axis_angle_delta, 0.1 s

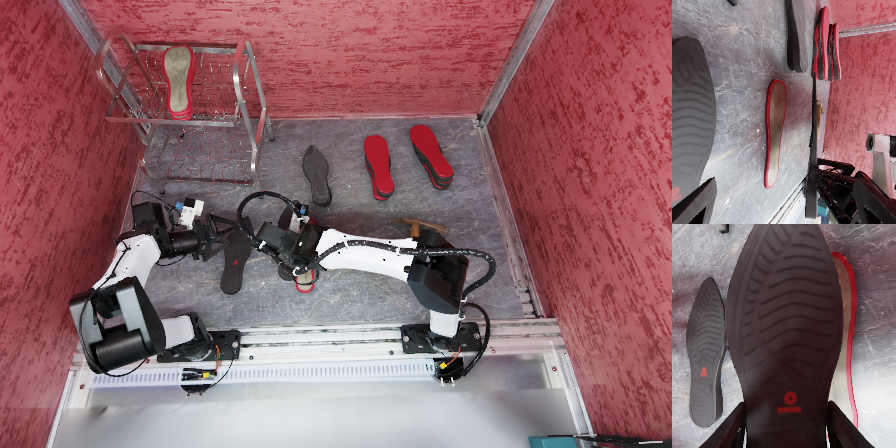R 212 72 109, 43 21 -88, -8 -96 -27, 57. L 255 230 126, 38 -81 -45, 8 -46 88, 94. Camera -148 -24 955, 46 -2 -89, -4 -100 1

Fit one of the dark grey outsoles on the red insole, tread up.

right position: -0.4 -2.1 -4.4; rotation: -0.97 -0.10 0.23 14.7; gripper: 3.1
left position: -0.3 0.3 -1.2; rotation: -0.14 -0.32 -0.94 4.2; gripper: 9.5
